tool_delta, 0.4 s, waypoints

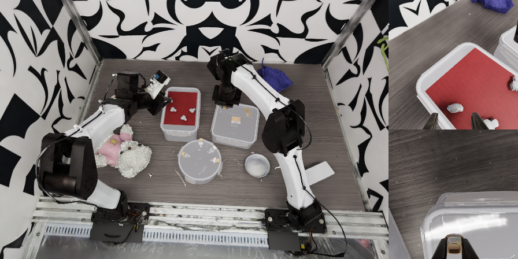R 116 748 510, 5 99 11, 97 -2 -25, 13. L -119 692 510, 59 59 55, 67 3 -74, 33. Camera 843, -1 88 47, 100 1 0

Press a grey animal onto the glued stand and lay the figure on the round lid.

R498503482504504504487 L495499517502497496501
